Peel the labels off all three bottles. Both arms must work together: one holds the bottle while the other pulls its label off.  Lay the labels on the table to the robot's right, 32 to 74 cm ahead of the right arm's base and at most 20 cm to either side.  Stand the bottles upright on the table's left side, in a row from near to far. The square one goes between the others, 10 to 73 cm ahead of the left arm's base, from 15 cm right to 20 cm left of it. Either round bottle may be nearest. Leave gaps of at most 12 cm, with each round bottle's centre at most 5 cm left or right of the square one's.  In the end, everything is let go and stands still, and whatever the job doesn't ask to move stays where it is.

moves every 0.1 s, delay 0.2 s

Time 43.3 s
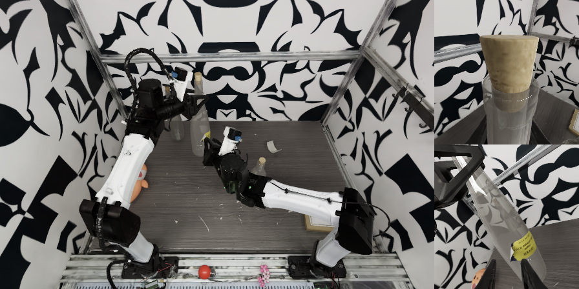C551 R493640365463503593580553530026 L490614391578513562563490423033

R501497502 L502457487516503497490
R501497502 L501458488516502497490
R501497502 L501463489514502497490
L500471491512501498490
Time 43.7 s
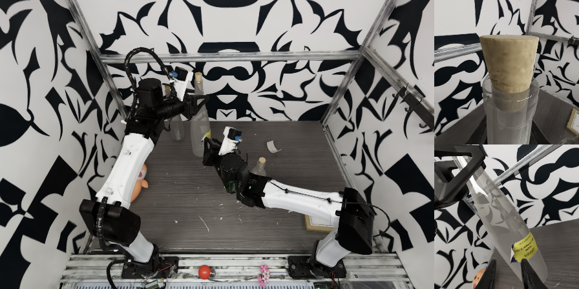C551 R493639365463502593579553531026 L491611390579510561562492422033

L500476492510500498490
L499480493508500498490
L498484494506499499490
L498491497504499499490
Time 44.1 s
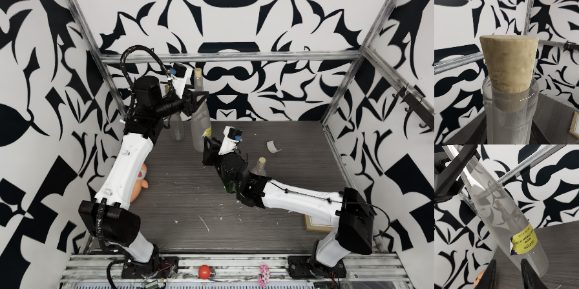C551 R493639365463501593579553531026 L491607389579505561561496421033

hold
L500504503
L500507504
L500508504497499501490
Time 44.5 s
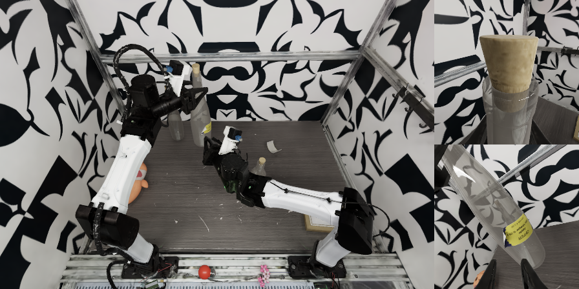C551 R493639365463501593579553531026 L490602387579500561561500421033

L499508504497499501490
L500508504497499501490
L500508504497500501490
L500508503497500501490
L500507503
L501506503
L501504503
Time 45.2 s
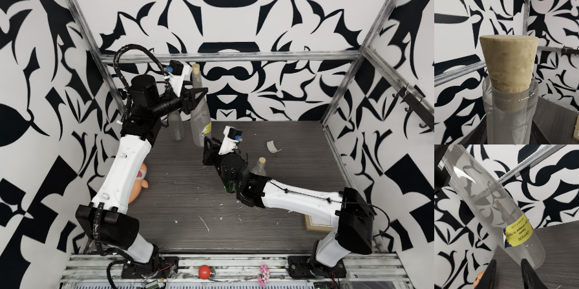C551 R493639365463501593579553531026 L490603387579501561561499421033

L501503503
L501502503
L500501503
L500501503
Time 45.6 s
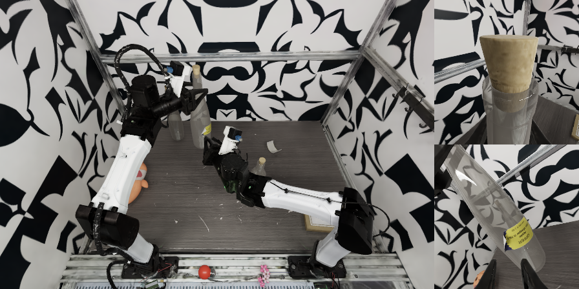C551 R493639365463501593579553531026 L490604387579503561561498421033

hold
L500498500
L500497499
L500496499
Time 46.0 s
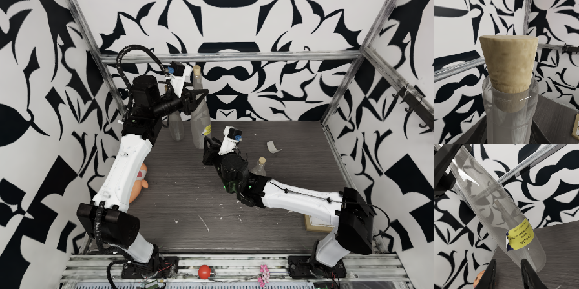C551 R493639365463501593579553531026 L490605388579503561561498421033

L500497499
L500498499
hold
hold
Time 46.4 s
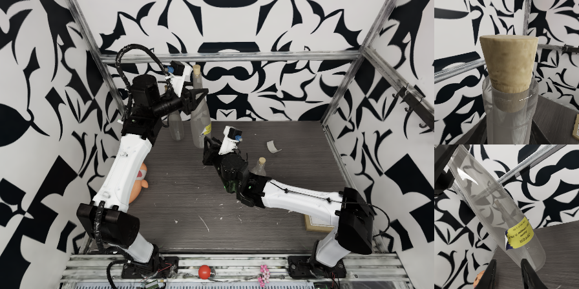C551 R493639365463501593579553531026 L490604388579503561561499421033

hold
R497501504499499501500
R494501507499498501500
R491500514
R490499519
R490498520
R492499519499499501500
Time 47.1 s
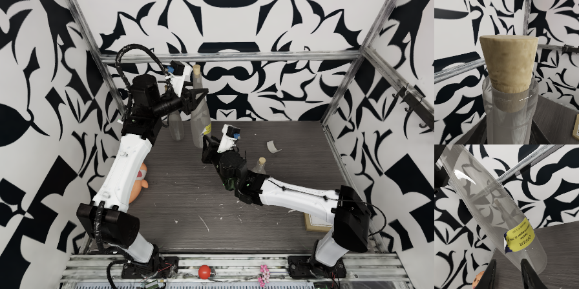C551 R491640369462502593579553531026 L490604388579503561561499421033

R493498515499500501500
R495498512
R497498507
R498499503
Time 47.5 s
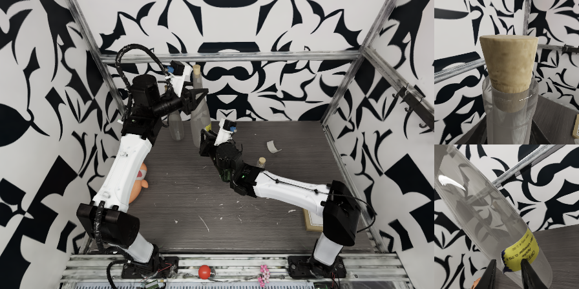C551 R490640375463502593579553530026 L490604388579503561561499421033

R498499501
hold
R499499501499500502474
R499499501499500502474
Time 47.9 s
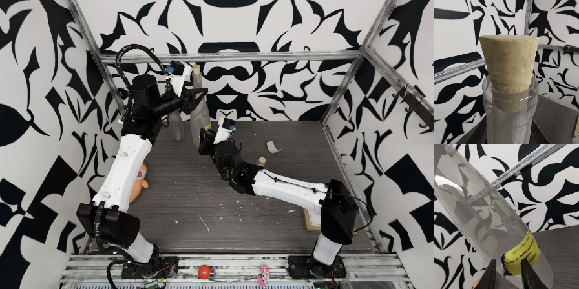C551 R489640376463502593579553530017 L490604388579503562562499421033

R499499501499500502491
R499499500499500501493 L501500498
R499499500500500501493 L501501498
R499500500500500500493 L502501498
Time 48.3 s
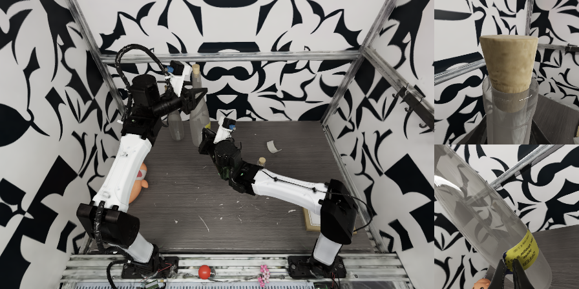C551 R489640376463503593579554530007 L490604389578503563563500422033

R494500497500492500493 L502501498
R489500493500484500493 L502501498
R491500492500478500493 L502501498
R495501489500474500493 L504501496
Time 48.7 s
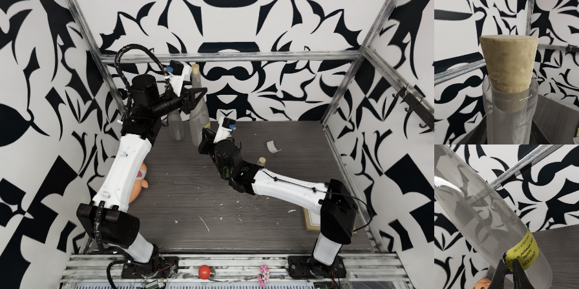C551 R489640377461503592578554532007 L489604389577502563563500423033

R500501487500471500493 L507501495499504499490
R502501486500470500493 L507501495499504499490
R503501486501469501493 L506500495499503499490
R503500486501469501493 L505499495499503499490
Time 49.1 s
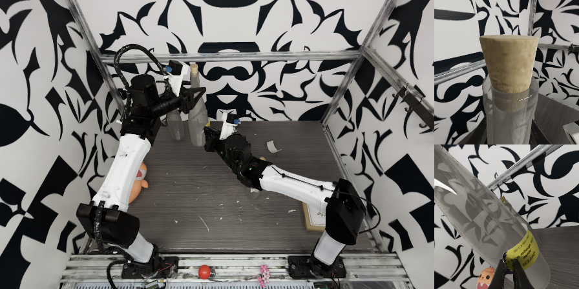C551 R491640378443503582570555546007 L488604390577503564564500423033

R503500486501469501493 L504499496
R504500486501470501493 L503499496
R507500488501471501493 L503500497
R509501489501472500493 L502500497
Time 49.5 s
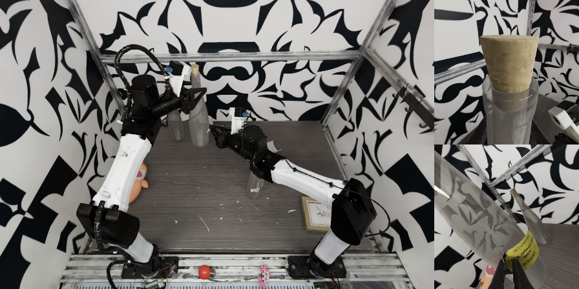C551 R496640381426503567556556560007 L489604389578502563563500422033

R511499493502474501493 L498500501
R516499500502478501493 L489500509502493502490
R523498509503485501493 L486500511503492502490
R528494514504490502493 L486500511503491502490
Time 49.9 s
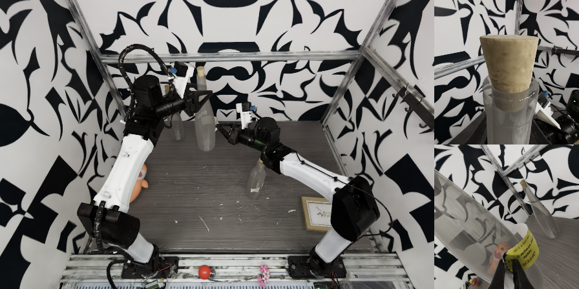C551 R502642383413504550542558569007 L494604385584502555555495416033

R524490510505494502493 L488500510503492502490
R518490507505497502493 L492500507502494502490
R508491501504498501493 L496499503502497501490
R501492497504498501493 L498499500
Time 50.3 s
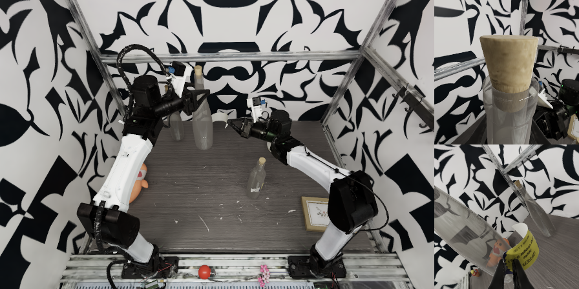C551 R512642389411503546539559571007 L491605388580503560560497420033

R499493496504498501493
R499494497504499501493 L500498498
R499494498503500501493 L500497498
R500495498503500501493 L500497498
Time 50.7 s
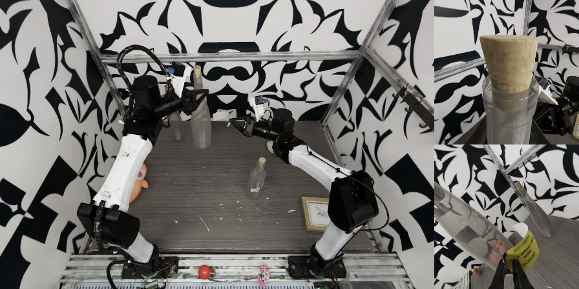C551 R513641389411503545538559572007 L491605388579503561561498421033

R500496499 L500497498
R500496499 L501497498
R500498499 L501498499
L501498499
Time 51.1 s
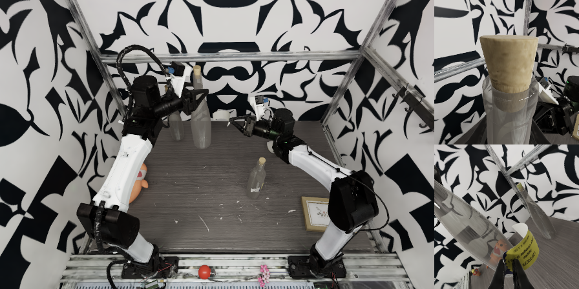C551 R513640389411501545537557573007 L490605388579503561561498421033

hold
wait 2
R508505499495501501493 L493504497
R516510499489502503493 L485509494500500501490
R529520501483505504493 L474523491499498501490
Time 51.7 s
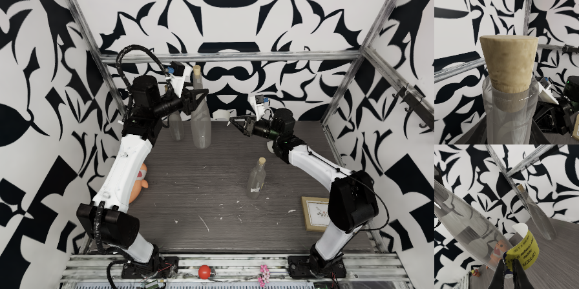C551 R513640389411501545537557573007 L490605388579502561561498421033

R539525501479509505493 L468533489499496501490
R546528500477512506493 L464544488499495501490
R546531498476514507493 L462549488500495502490
R544535496475515508493 L459551490501495502490
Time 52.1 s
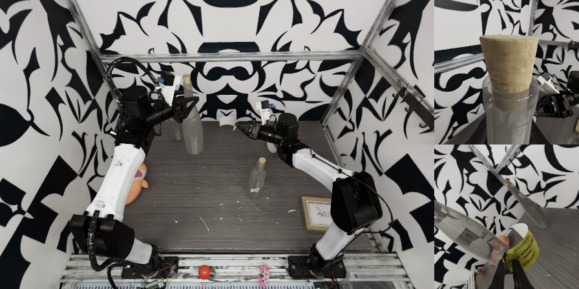C551 R523650390414508550540572557007 L479615384575505566566496425033

R543538497475516509493 L457550491502495502490
R542540495476517509493 L454546492503494502490
R542539494477518510493 L452543493503493501490
R541538493477519511493 L456542495504492501490
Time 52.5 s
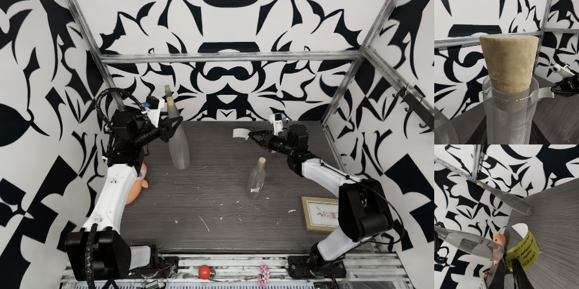C551 R536665388422518559541587528007 L462633382567508574574495433033

R539537492478520511493 L462544497504492502490
R539536492479520512493 L478542498503495502490
R539537491480520513493 L489538498502497501490
R540536492481521513493 L497528499
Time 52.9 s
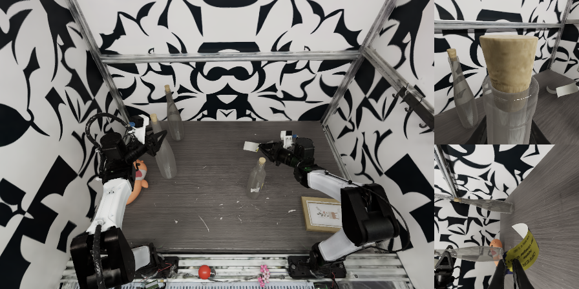C551 R550683384433529568533594492007 L447650380557507582582496443033

R539536492482521513493 L498522501
R536533492484519512493 L498518502
R534533492486518511493 L499519503
R527531493489515508493 L500518504
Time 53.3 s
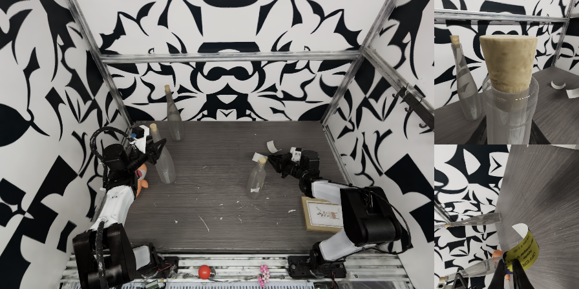C551 R560695380442535573519593470007 L447654379556505583583499444033

R522530494491512506493 L499518505497500499490
R515525496495508504493 L499516505496500499490
R512520496497506503493 L499517505495500499490
R509512498499504501493 L499517505495500499490
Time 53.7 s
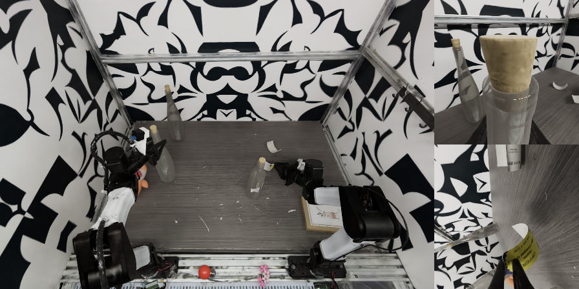C551 R567704377448540576508591458007 L447655378556503583583502444033

R506506499500503500493 L499517505495500499490
R504502500 L499516504495500499490
R504504500 L500511503496500499490
R504505499 L500505501
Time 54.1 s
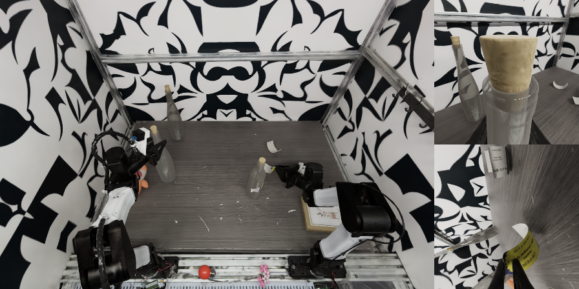C551 R568706377449539577506591458007 L447658379556505583583499444033

R504506499
R503506498
R503505498
R502503499
